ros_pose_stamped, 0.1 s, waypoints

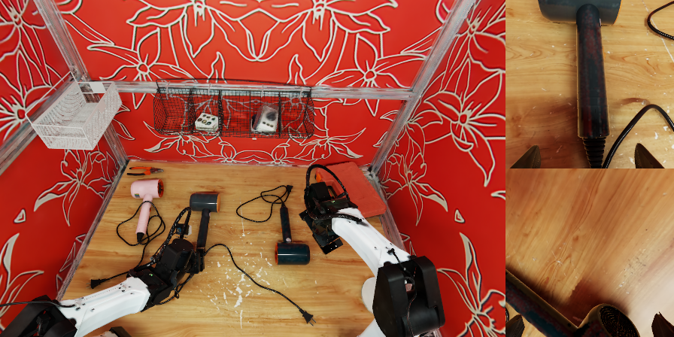R 350 -238 109, 29 -11 -95, -84 -50 -20, 96. L 292 175 67, 74 -12 -66, -6 -99 11, 69. Camera -81 -18 876, 68 0 -73, 3 -100 2
right_pose: {position: {x: 0.3498, y: -0.2379, z: 0.1089}, orientation: {x: -0.852, y: 0.499, z: -0.157, w: 0.026}}
right_gripper: {position: 0.0955}
left_pose: {position: {x: 0.2923, y: 0.1751, z: 0.0669}, orientation: {x: 0.912, y: -0.005, z: 0.406, w: 0.062}}
left_gripper: {position: 0.0693}

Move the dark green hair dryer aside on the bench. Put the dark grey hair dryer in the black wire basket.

right_pose: {position: {x: 0.3112, y: -0.1982, z: 0.1244}, orientation: {x: -0.740, y: 0.671, z: 0.040, w: -0.015}}
left_pose: {position: {x: 0.2965, y: 0.1742, z: 0.0731}, orientation: {x: 0.908, y: 0.004, z: 0.415, w: 0.055}}
left_gripper: {position: 0.0678}
